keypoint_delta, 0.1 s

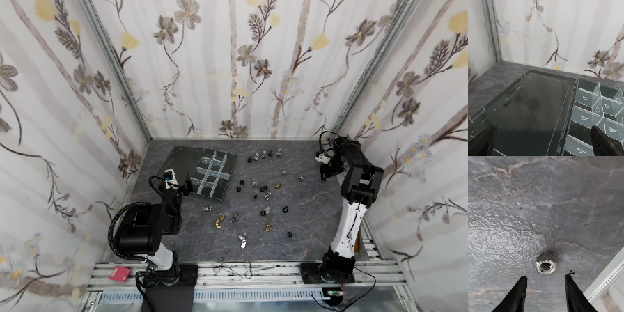R 507 863 574, 0 100 0, 94 0 35, 37. L -250 775 499, -11 16 98, 98 -12 13, 93. Camera 907, 1 77 63, 100 -2 0

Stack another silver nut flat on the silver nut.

R500523500503500499495501495 L500500500
